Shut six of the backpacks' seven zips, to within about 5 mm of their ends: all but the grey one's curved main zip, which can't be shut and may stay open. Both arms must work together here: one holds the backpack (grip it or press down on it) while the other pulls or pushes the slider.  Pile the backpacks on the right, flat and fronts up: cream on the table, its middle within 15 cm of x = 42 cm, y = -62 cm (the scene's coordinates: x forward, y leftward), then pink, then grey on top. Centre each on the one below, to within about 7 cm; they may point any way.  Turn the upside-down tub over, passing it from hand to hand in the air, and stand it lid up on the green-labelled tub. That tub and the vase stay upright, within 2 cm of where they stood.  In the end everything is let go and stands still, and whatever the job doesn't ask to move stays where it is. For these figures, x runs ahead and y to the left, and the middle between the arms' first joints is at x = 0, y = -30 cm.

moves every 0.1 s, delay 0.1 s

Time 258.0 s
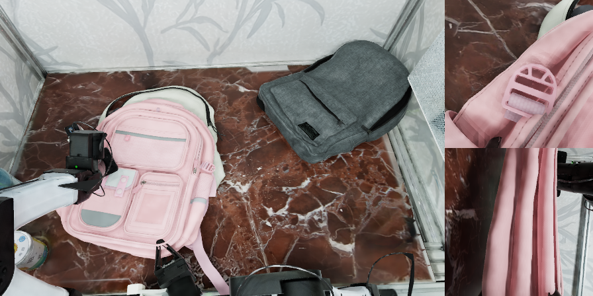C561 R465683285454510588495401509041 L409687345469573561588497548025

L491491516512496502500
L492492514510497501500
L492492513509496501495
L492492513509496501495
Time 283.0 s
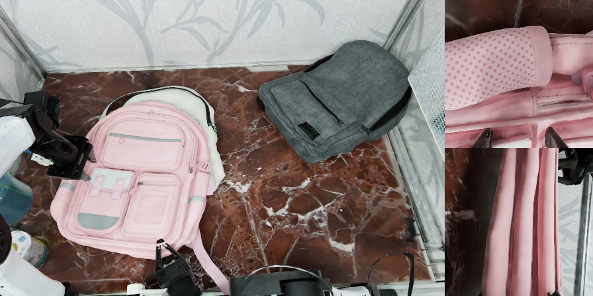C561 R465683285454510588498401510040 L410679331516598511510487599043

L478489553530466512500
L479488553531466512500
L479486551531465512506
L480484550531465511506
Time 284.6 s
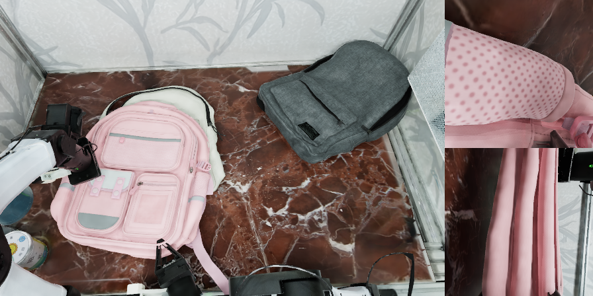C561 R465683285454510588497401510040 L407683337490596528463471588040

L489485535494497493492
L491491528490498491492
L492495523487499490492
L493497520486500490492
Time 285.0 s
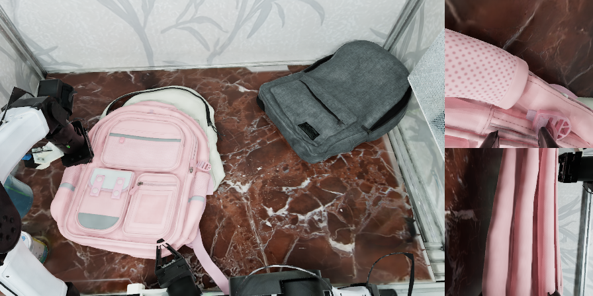C561 R465683285454510588497401510040 L405679342499599511459490591029

L493499520485501490492
L494501517492500493492
L494502514498500496492
L494503512503499499493
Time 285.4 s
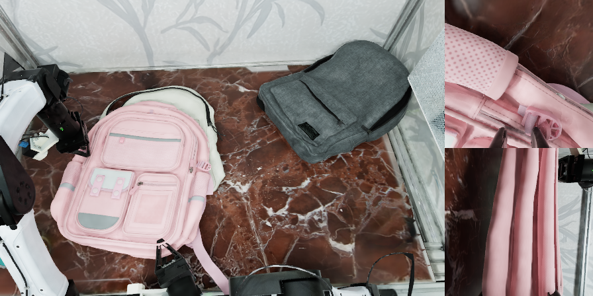C561 R465683285454510588498401510040 L405678342510599492460512591017

L492503520508499501500
L490504527511499502500
L489504529512499503500
L490504529512499503500
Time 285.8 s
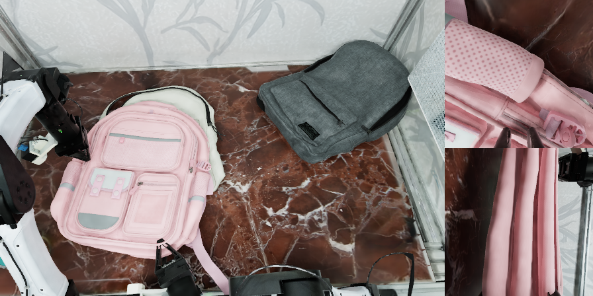C561 R465683285454510588498401510040 L405678341511599489460515590014

L492504527511499503500
L494504523509499503500
L495503518507499503500
L496502513506500502500
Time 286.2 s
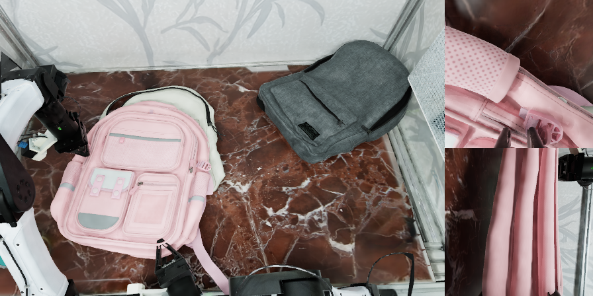C561 R465683285454510588498401510040 L404679345510599495459509591014

L497500508504500502500
L498500505
L498500504
L498500504
L499500504
L499500503
L499500502
L499500502
L499500502
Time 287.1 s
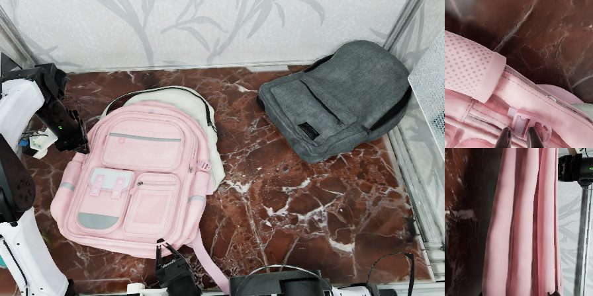C561 R465683285454510588498401510040 L404679346509600497459507591013

hold
hold
hold
hold
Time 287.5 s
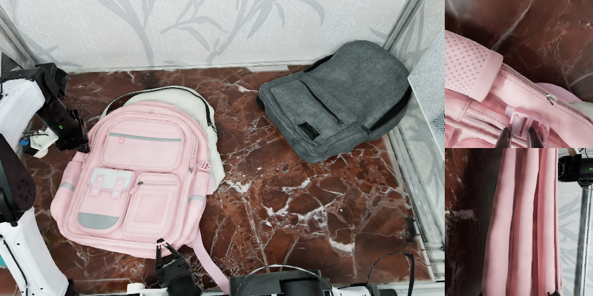C561 R465683285454510588498401510040 L404679347509600498460506591013

L498500499
L498500499
L498499499
L499499499
L499499499
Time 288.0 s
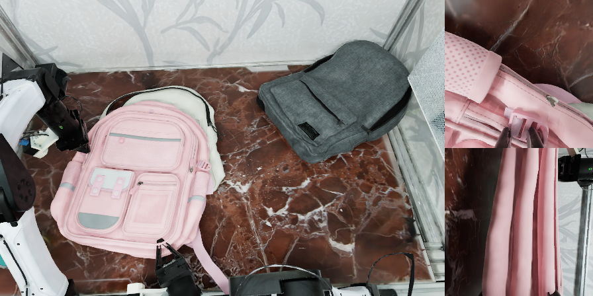C561 R465683285454510588498401510040 L404680347509600498459506591013

L500497497
L500496495
L500489496
L501482496
L499481500
L498481503
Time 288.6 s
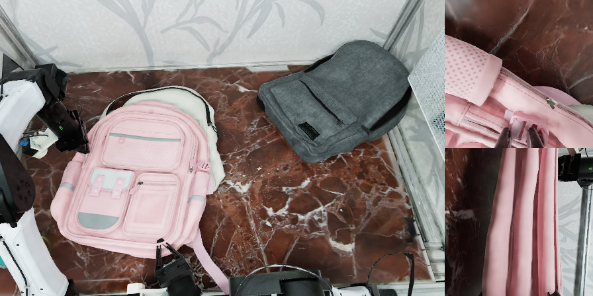C561 R465683285454510588498401510040 L403679347507600498459505591013

L498483505
L499489503499500497500
L501496499496500495517
L505502496493501494517
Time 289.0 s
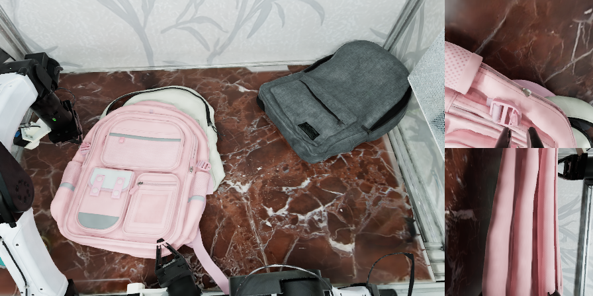C561 R465683285454510588498401510040 L399673352503600505458497591020

L507504494492502494511
L509505490492502493500
L510504487492502493500
L510503486492502493500
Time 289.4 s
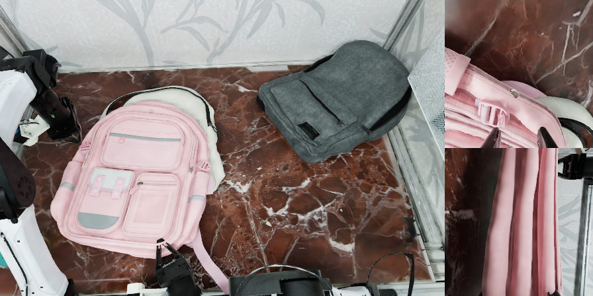C561 R465683285454510588498401510040 L398674353502600505457496590030

L511503486492502493500
L511503487492502493500
L511503488493502493500
L509502490495501494500
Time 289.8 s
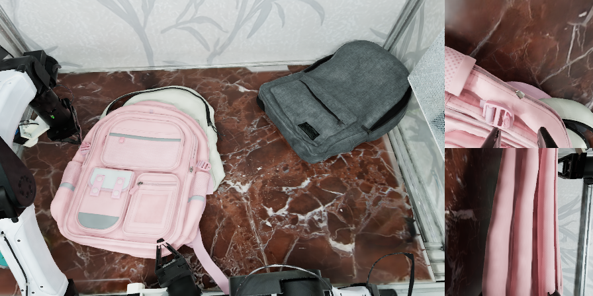C561 R465683285454510588498401510040 L399674352505600501458501591030

L507501492496500496500
L504500496498500498500
L502500498
hold
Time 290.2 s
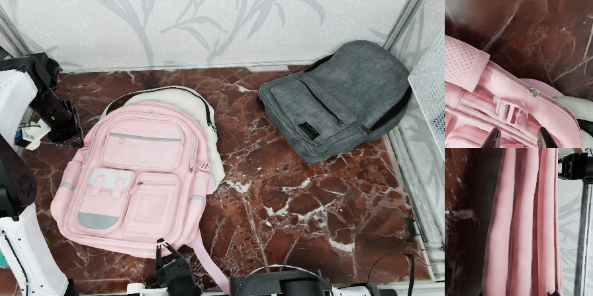C561 R465683285454510588498401510040 L401674350509600498459505591030

hold
hold
L500501501501504500500
L500501500501509500500
L500501499502516500500
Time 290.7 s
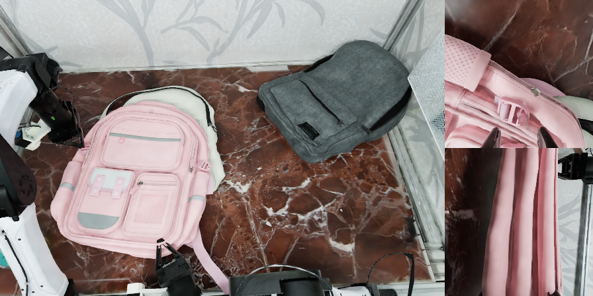C561 R465683285454510588498401510040 L401674350509600498461505592030

L500502498502521500500
L500502497502524500500
L499502497503526500500
L499503499503522500500
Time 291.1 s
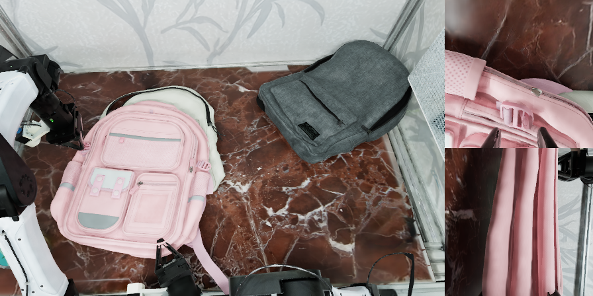C561 R465683285454510588498401510040 L401676349510599496481506598030

L499504500504517500500
L499503502504512500500
L499504502504508501500
L498502503504505501500
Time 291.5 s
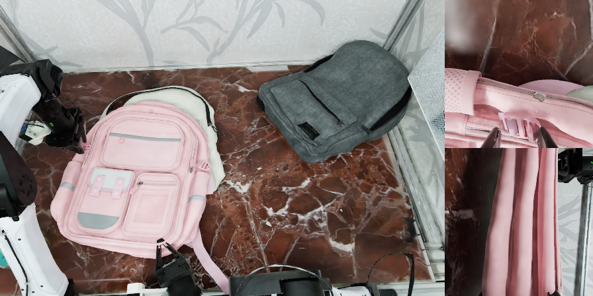C561 R465683285454510588498401510040 L401678348510599494495506600030

L498501503504502501500
L498498504504501501500
L498496503504501501495
L498496503504501501495
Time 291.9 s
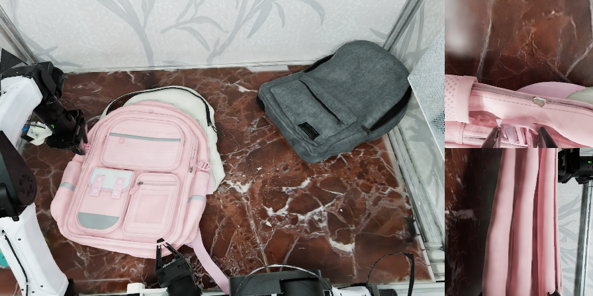C561 R465683285454510588498401510040 L401680349510599495497506600029

L498496502504500501492
L498495502503500501492
L498493502503500501492
L498491503504500501492
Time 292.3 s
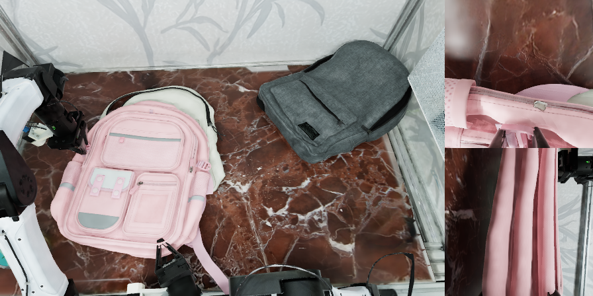C561 R465683285454510588498401510040 L401681349510599495497505600018

L498492503503500501492
L499496501502500501494
L500500500500500500495
L500503499499500500495
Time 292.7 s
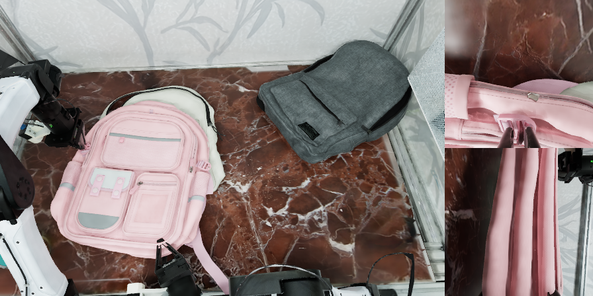C561 R465683285454510588498401510040 L401678349510600499497502600006

L500502499499500500495
L500502499499500500495
L500502499
L500502499499500500506
L500502499
L500502499
L500502499
L500502499
L500502499
L500502499
L500502499
L500502499
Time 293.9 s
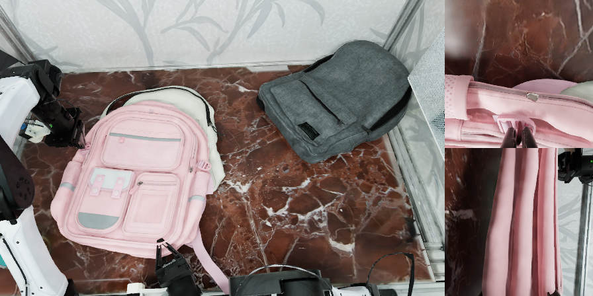C561 R465683285454510588498401510040 L401678349510600499498502600005

L500502499
L500502499
L500502499
L500502499
L501502502499501500500
L502502504499503500500
L504502508499506500500
L505502513500509500500
L506502516501510500500
L508502520503511500500
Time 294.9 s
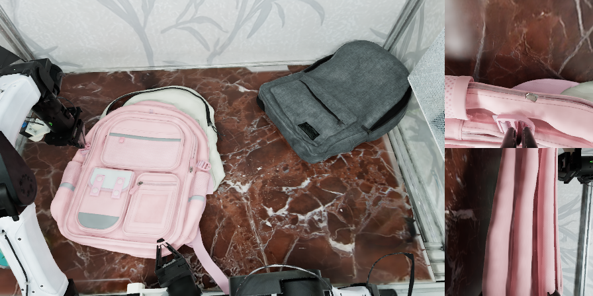C561 R465683285454510588498401510040 L401678350510599495502505600005

L510502523504512500500
L511502524505513500500
L513502525505513500500
L513502525505513500500
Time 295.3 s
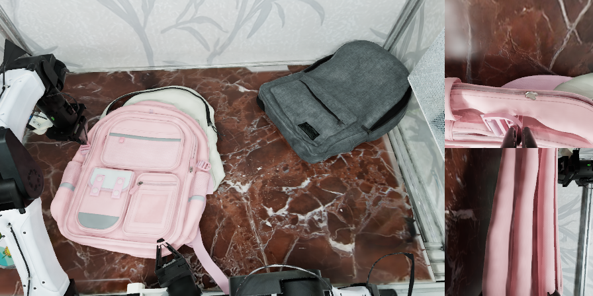C561 R465683285454510588498401510040 L402678354510599494511505599005

L515501525505513499500
L515501525506513499500
L516501524506513499500
L517501524506513499500
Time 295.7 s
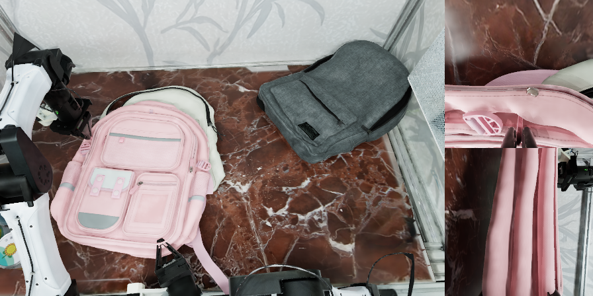C561 R465682285454510588498401510040 L403678358509599493522505597005

L518501524506513498500
L519501524505513498500
L520501523507513498500
L521501522508513498500
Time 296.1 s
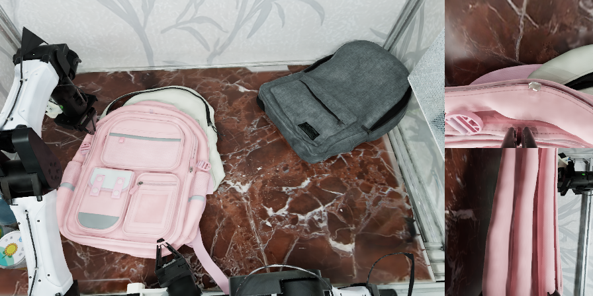C561 R465682285454510588498401510040 L406678362509599493532504595005

L522501520509514498500
L523501522510514498500
L522501521509512497500
L522501521509511497500
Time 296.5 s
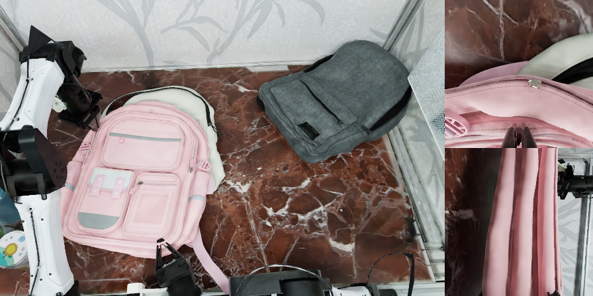C561 R465682285454510588498401510040 L408678365507600496541501591005

L522501520509510497500
L523501520509511497500
L522501518508510497500
L522501518508510497500
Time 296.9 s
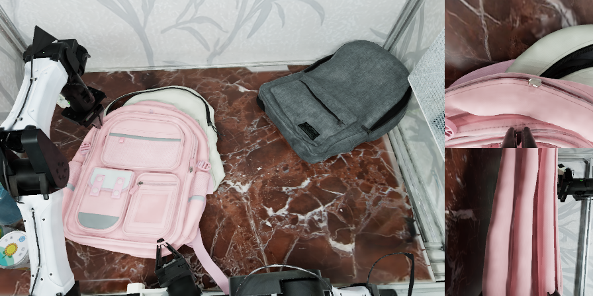C561 R465682285454510588498401510040 L409678367507600499547498588005

L523501518508510497500
L521501516507508497500
L519501514506506497500
L518501513505505497500
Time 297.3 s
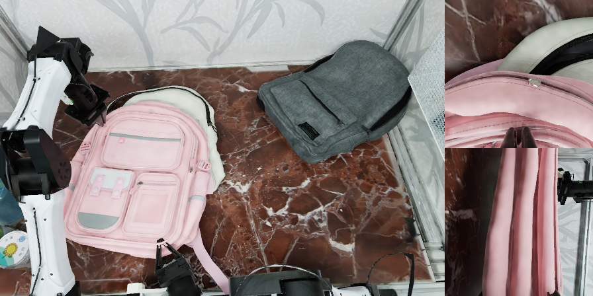C561 R465682285454510588498401510040 L411678369506600501551496586005

L517501512505504497500
L517501512505504497500
L516501511505504497500
L515501510504503497500
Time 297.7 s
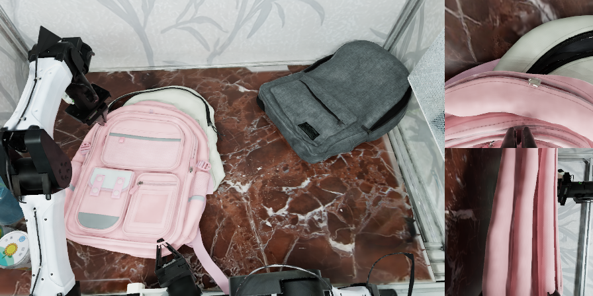C561 R465682285454510588498401510040 L412678370506600502553495585005

L513501507503502497500
L510501505502500496500
L507502503501499497500
L505502502500498497500
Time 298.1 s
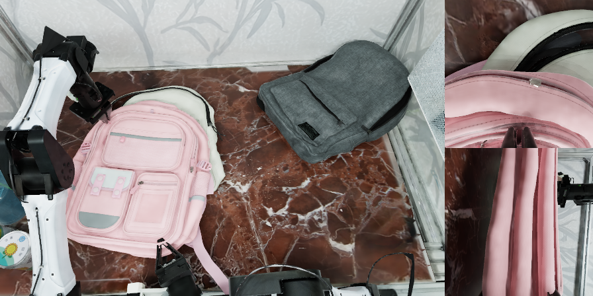C561 R465682286455510589498401510040 L414678371506600504556493583005

L504502501500498497500
L504502501500498497500
L503502500500498498500
L502502499
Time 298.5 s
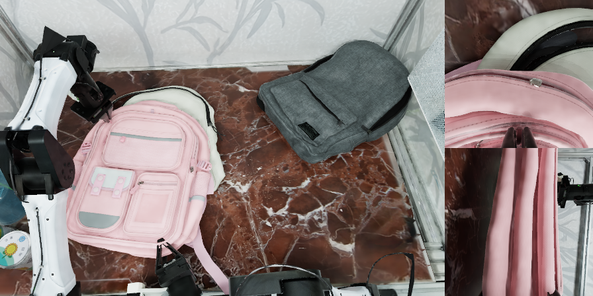C561 R465682286455510589498401510040 L415678372508600505555491583005

L501502498
L500502497
L499502497
L498502496
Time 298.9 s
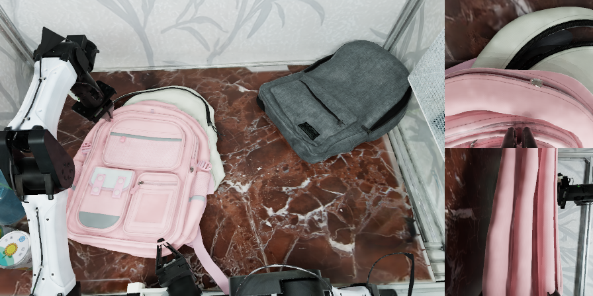C561 R465682286455510589498401510040 L415678373510599507554489583005

L498502496
L498502496
L503502500500504501500
L508502504502507501500
L513501506504511501500
L516501508505514502500
L519501509505516502500
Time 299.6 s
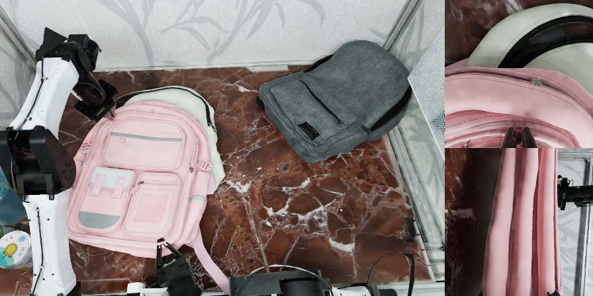C561 R465682286455510589498401510040 L418678374510599509559486580006

L520501509505517502500
L521501508505518502500
L521501507505519503500
L523500506505520503500
